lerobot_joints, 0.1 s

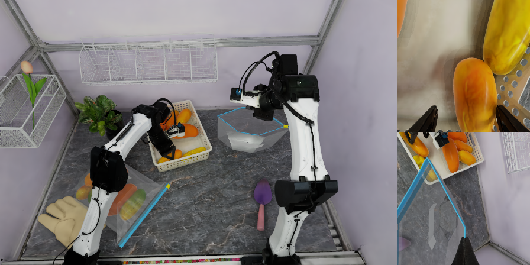R joints 1 109 138 -86 -20 -77, 418 -243 340, 53 35 -77, 85 -21 48, 1. L joints -25 146 141 -82 14 32, 440 65 58, -7 -25 -97, -83 -53 19, 68. Camera -121 -60 875, 63 -1 -77, -3 -100 -1
{"right_j1.pos": 0.9, "right_j2.pos": 109.0, "right_j3.pos": 138.2, "right_j4.pos": -85.7, "right_j5.pos": -19.5, "right_j6.pos": -77.2, "right_grip.pos": 1, "left_j1.pos": -24.5, "left_j2.pos": 146.3, "left_j3.pos": 141.1, "left_j4.pos": -81.8, "left_j5.pos": 13.6, "left_j6.pos": 32.1, "left_grip.pos": 75}

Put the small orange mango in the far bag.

{"right_j1.pos": 0.9, "right_j2.pos": 109.0, "right_j3.pos": 138.2, "right_j4.pos": -85.7, "right_j5.pos": -19.5, "right_j6.pos": -77.2, "right_grip.pos": 0, "left_j1.pos": -24.1, "left_j2.pos": 148.2, "left_j3.pos": 142.9, "left_j4.pos": -81.3, "left_j5.pos": 13.4, "left_j6.pos": 32.5, "left_grip.pos": 74}
